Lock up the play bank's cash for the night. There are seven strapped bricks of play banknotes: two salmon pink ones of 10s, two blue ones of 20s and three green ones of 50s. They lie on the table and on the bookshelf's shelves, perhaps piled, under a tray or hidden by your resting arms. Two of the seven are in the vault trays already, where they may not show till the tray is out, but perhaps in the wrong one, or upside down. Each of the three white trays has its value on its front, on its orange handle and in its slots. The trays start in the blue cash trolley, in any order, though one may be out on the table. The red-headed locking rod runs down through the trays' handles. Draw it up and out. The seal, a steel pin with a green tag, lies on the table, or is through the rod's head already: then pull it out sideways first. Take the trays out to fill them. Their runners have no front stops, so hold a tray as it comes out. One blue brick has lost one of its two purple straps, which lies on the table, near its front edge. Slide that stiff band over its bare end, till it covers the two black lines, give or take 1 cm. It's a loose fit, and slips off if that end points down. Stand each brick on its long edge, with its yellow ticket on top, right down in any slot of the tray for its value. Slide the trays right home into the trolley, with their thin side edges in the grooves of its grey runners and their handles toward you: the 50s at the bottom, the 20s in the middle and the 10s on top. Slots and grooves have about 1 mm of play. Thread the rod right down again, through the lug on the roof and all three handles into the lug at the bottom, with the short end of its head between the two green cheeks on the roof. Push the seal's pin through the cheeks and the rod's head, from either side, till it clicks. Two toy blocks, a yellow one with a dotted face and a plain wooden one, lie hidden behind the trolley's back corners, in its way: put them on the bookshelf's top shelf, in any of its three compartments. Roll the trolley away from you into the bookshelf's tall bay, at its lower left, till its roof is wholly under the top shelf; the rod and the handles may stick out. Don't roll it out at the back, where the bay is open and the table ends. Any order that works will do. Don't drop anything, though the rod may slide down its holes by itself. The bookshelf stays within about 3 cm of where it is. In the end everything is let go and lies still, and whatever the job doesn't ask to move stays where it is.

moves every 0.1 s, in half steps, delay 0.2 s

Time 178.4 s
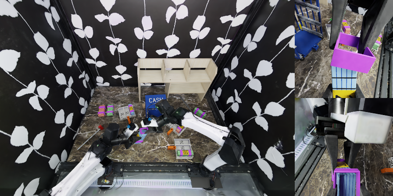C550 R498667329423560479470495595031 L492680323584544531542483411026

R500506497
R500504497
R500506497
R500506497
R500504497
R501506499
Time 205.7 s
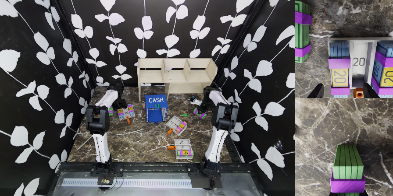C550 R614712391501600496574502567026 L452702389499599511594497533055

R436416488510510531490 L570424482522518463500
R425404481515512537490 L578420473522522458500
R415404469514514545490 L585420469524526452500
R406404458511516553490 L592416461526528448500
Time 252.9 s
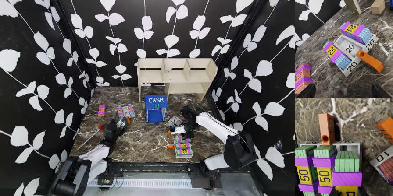C550 R562702332488598483506518598026 L455702360509542590580551468079

L450520528479482470500
L454518524480484474500
L449520524480480471500
L447524522479480470500
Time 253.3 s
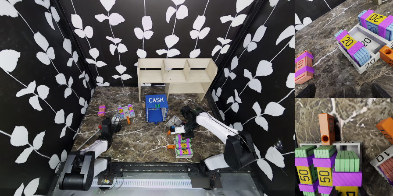C550 R562702332488598483506518598026 L443704366501550587590537478079

L451524521479482473500
L449522521479480470500
L447524522479478467500
L454524518480482471500
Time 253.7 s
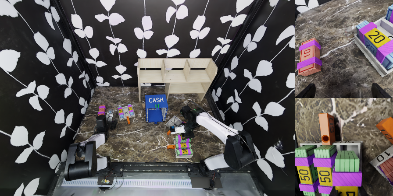C550 R562702332488598483506518598026 L433706370496557582596525487079

L451528518479480470500
L451528515477480469500
L454526515479480470500
L460520515483484477500
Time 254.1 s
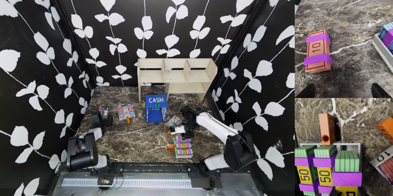C550 R562702332488598483506518598026 L424708374494563577599512498079

L474516511486488482500
L476514511489490485500
L478512510492492488500
L479510508494494489500
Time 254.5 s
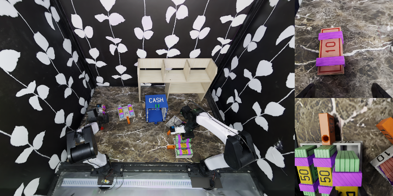C550 R562702332488598483506518598026 L416708378492568573600504507079

L482510508492496490500
L486510509494496492500
L486508509494496492500
L486510506494496492500
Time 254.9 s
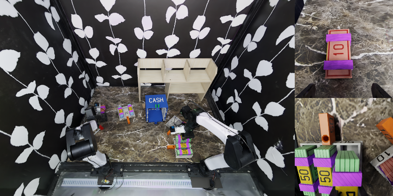C550 R562702332488598483506518598026 L413709380491569572599502510079

L486510506494496492500
L492510503494498492500
L497512500494498492500
L501512499495500493500
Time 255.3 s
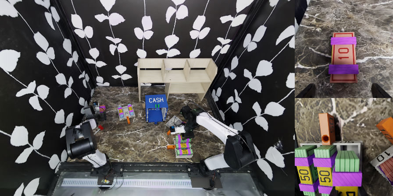C550 R562702332488598483506518598026 L410708381490569572599501512079

L501512499495500493500
L500512500495500493500
L500512500495500493500
L500510500497500494500
